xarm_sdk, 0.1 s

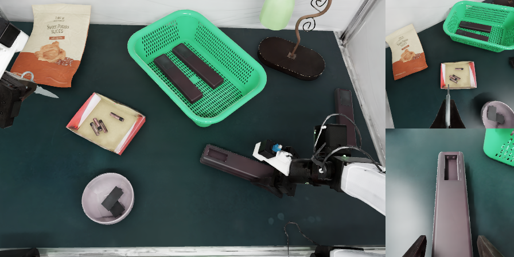R 240 -203 36, 27 68 -69, 93 -37 0, 62. L 295 267 304, 66 -29 -69, -49 -87 -10, 4. Camera -7 6 728, 47 -5 -88, -1 -100 5
right.set_servo_cartesian([240.0, -202.6, 36.0, 179.7, -46.7, 68.7])
right.set_gripper_position(594)
left.set_servo_cartesian([295.3, 267.3, 303.6, -171.9, -45.7, -35.3])
left.set_gripper_position(35)

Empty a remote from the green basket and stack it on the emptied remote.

right.set_servo_cartesian([241.0, -203.0, 39.3, 179.6, -46.2, 68.7])
left.set_servo_cartesian([295.3, 267.3, 303.7, -171.8, -45.7, -35.3])
left.set_gripper_position(0)
